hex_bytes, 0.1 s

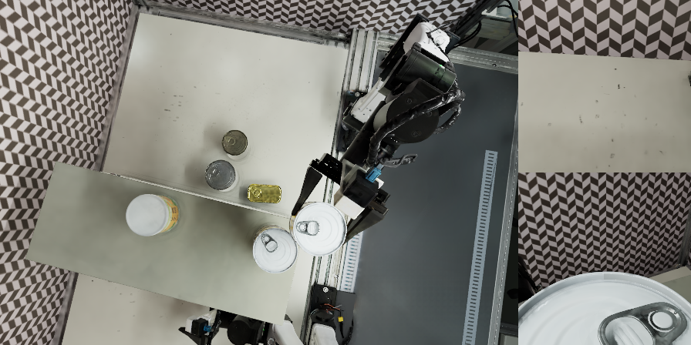R 85 491 -25, -55 19 -81, -83 1 56, 74. L -202 918 -280, -98 16 9, 10 0 100, 95. Camera 1038, -1 100 10, 100 1 0

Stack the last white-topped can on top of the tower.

7F684387F7D47F6802A6A800800800800800800000
